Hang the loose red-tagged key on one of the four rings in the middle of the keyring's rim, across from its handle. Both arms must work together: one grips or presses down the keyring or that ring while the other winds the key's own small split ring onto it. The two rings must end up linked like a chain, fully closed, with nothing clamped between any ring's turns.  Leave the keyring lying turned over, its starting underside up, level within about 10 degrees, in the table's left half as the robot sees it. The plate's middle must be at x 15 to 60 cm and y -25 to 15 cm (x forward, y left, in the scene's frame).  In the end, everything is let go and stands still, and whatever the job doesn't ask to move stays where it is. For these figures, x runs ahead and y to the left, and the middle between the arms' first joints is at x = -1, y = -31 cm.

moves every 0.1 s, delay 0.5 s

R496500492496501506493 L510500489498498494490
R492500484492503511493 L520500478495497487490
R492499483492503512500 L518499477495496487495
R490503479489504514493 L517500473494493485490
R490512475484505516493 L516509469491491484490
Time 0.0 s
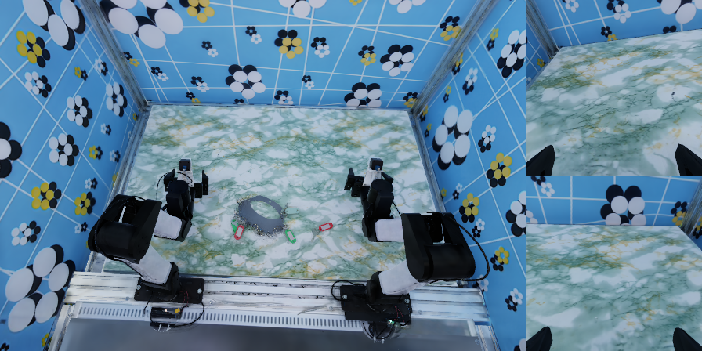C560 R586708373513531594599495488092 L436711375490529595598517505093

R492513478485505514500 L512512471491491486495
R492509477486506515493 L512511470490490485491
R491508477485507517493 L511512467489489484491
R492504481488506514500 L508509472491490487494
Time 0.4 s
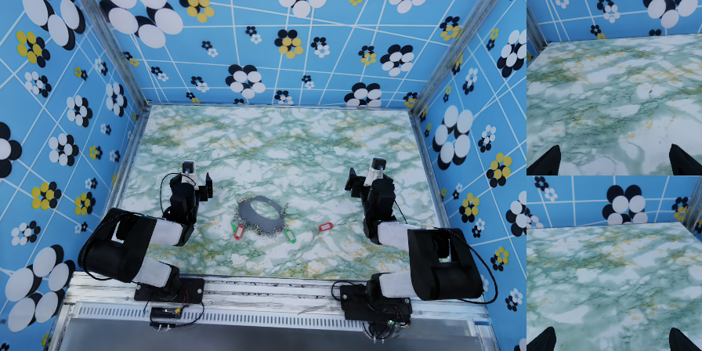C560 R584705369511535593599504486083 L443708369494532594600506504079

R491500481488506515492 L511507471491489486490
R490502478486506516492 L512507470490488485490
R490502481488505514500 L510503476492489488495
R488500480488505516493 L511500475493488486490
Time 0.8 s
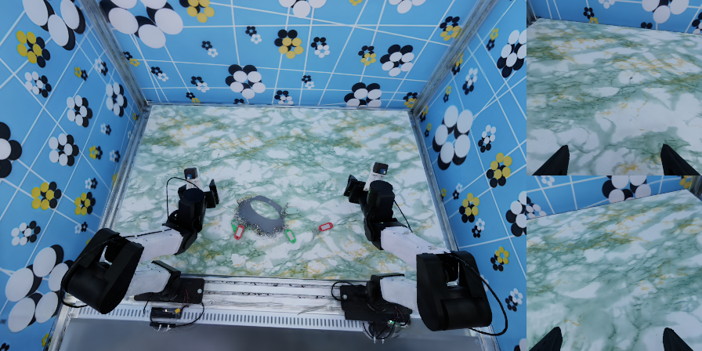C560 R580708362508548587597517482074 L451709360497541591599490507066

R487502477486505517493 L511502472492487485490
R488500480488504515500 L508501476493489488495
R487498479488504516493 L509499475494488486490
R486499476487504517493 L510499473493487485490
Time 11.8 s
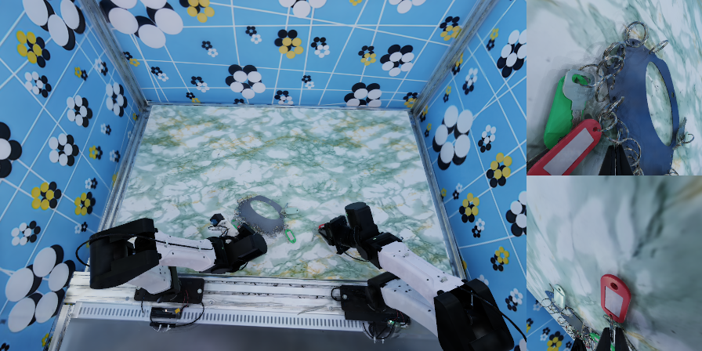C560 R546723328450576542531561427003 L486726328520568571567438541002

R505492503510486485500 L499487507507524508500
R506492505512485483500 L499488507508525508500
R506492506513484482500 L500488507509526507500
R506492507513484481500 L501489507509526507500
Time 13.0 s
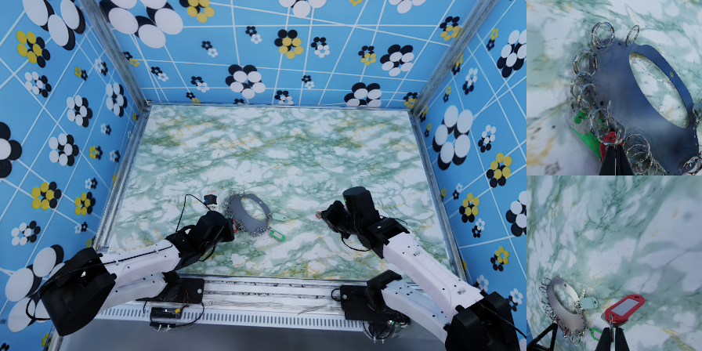C560 R546708335461577551570561462003 L473724334538570561591460490002

R505488511515483481500 L508483514516529502500
R504487512515484481500 L507483515517528502500
R504486512516483481500 L507482516517528503500
R504486512516483481500 L507482516518528502500
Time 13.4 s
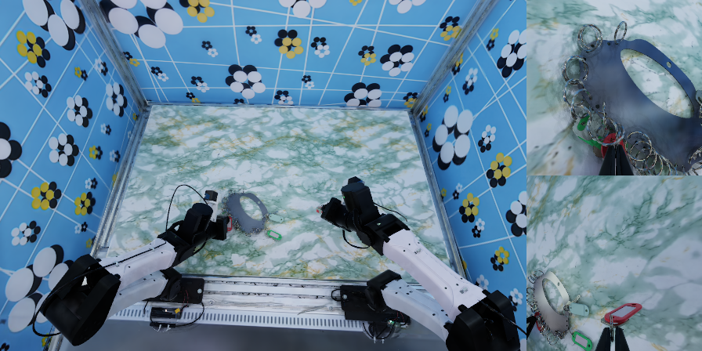C560 R546704338466576556586550485003 L469725337547569556588468466002

R503486513516483482500 L506482517518528502500
R502483515517483483500 L506482517518528501500
R502481517518484483500 L506482517518528501500
R502481517518484483500 L506482516518528501500
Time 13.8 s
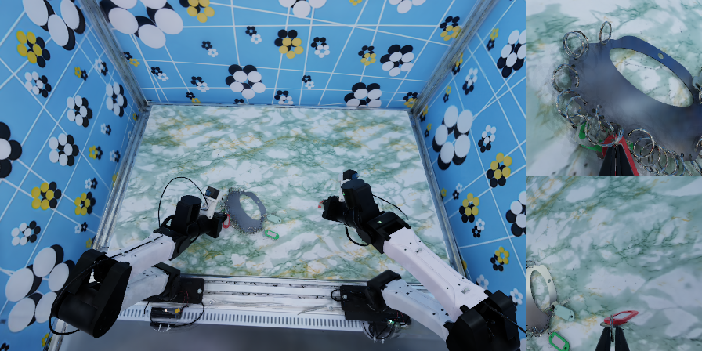C560 R547701340469574560593537503003 L468725339555567550581473447002

R502481517518484483500 L507483515518528500500
R502485514514488488500 L507484514518528499500
R502488511510493493500 L506485513517528499500
R503491508506497496500 L506485513517527498500
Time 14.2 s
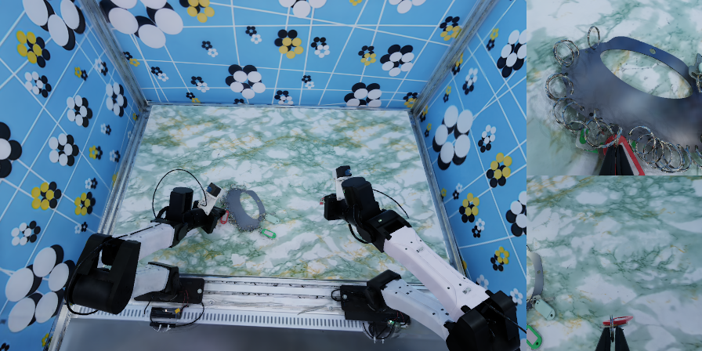C560 R548698343471571564596519523003 L466725343563565544568482429002

R502493507505499498500 L506486512516527498500
R502493506504500500500 L507488511514526497500
R502494506503501500500 L507489510512525496500
R502495505 L505491510510524495500
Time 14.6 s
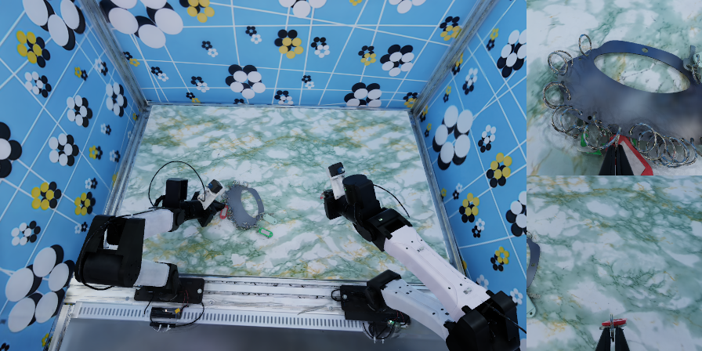C560 R548695345471567568593502538003 L465724349570562535548495413002

R501496504 L504492509508523494500
R501497502 L502494509506522493500
L501494507504520493500
L501495504502517494500
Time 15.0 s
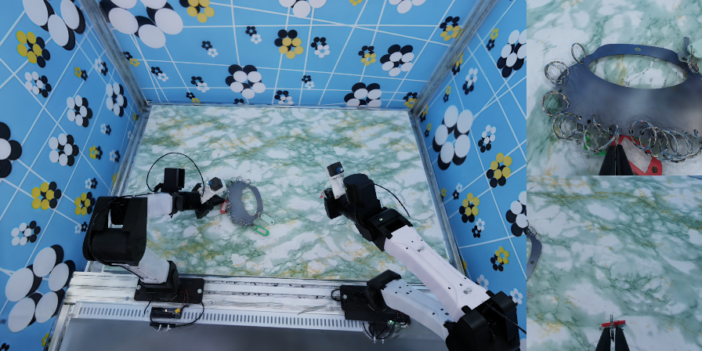C560 R548695346471566569592500539003 L465724354575560527531504405002

L500496500500513494500
L500498497499510495500
L498498498498508495500
L497499499498506496500
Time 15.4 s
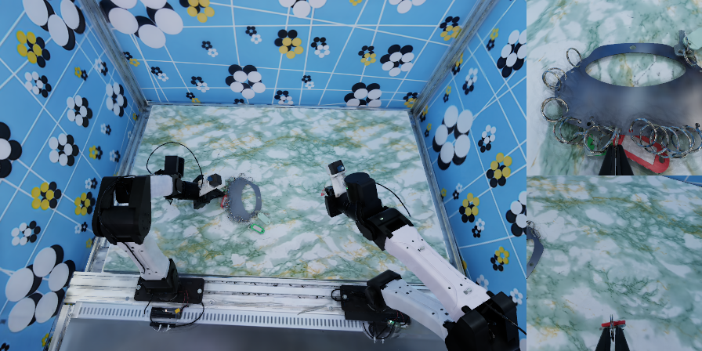C560 R548694347471565570592500538003 L464724360580558514509511401002

L496500500497506496500
L497501500497505496500
L498501498497503497500
L499501496497502498500
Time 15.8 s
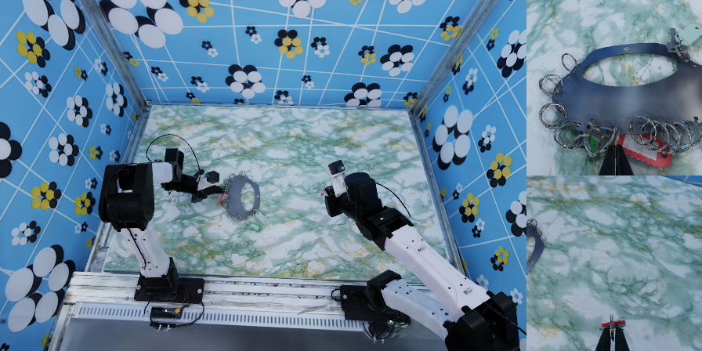C560 R548694347471565570592500538003 L463724362582556506499513401002

L500501495497501498500
L500501495496500498500
L500501495496500498500
L500501495495500498500
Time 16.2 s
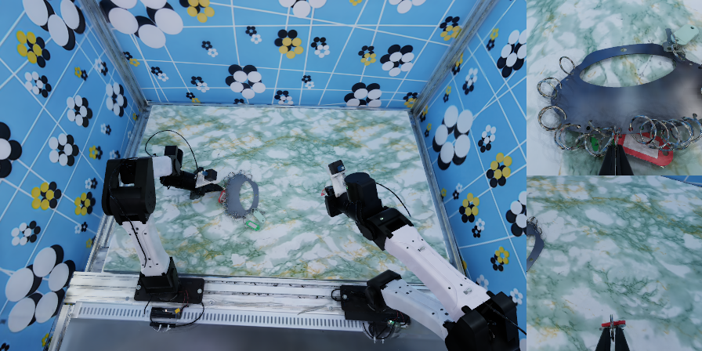C560 R548694347471565570592500538003 L463724364583555503495514401002

L500501496496500498500
L501501496497500499500
L501500497
L501500498
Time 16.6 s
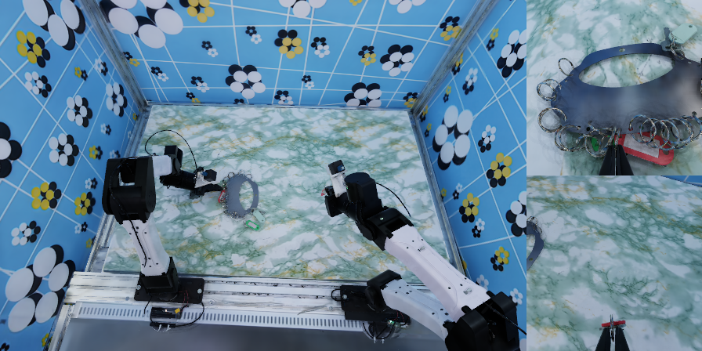C560 R548694347471565570592500538003 L462724364584555503494515401002

hold
hold
hold
hold
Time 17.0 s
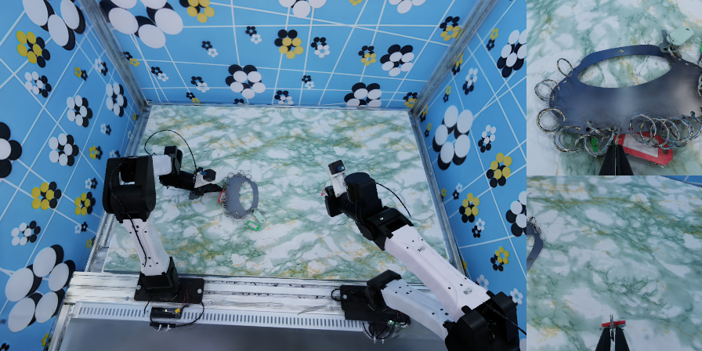C560 R548694347471565570592500538003 L462724363584554501494512401002

L500500500500500500514
L500500500500500500507
hold
hold
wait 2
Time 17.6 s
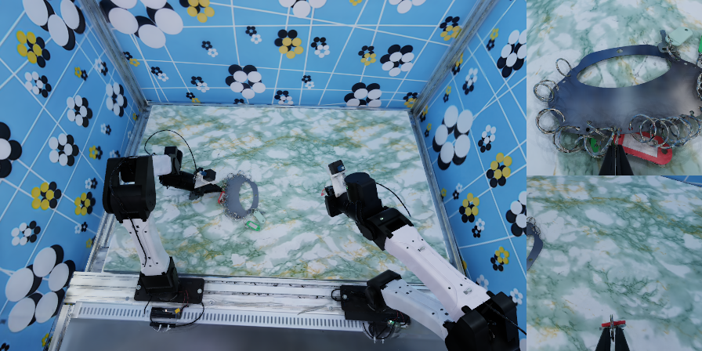C560 R548694347471565570592500538003 L462724363584554501494511401008

hold
hold
hold
hold
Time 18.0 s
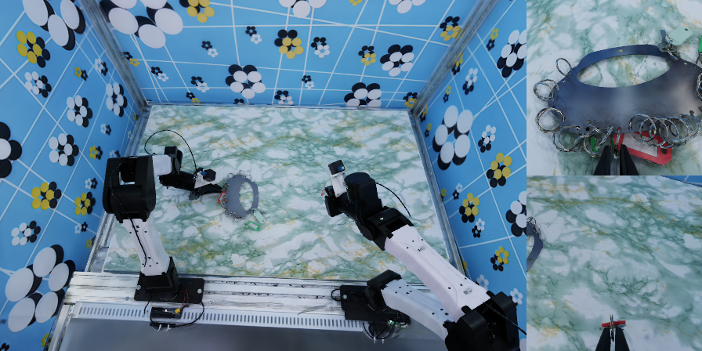C560 R548694347471565570592500538003 L462724363584554501494511401008

hold
L495495499
L490490499
L490487500498500507500
L492485502498500515500
L495483504497500521500
L496480504497500524500
L497480504496497524500
L496483502495495524500
L495486500494489522500
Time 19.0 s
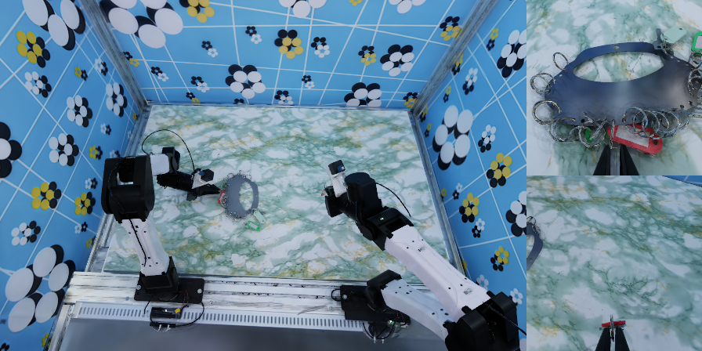C560 R548694347471565570592500538003 L459724362580560499494506400008

L496486502496484520500
L497486503497479517500
L498487504498476515500
L499490505499474514500
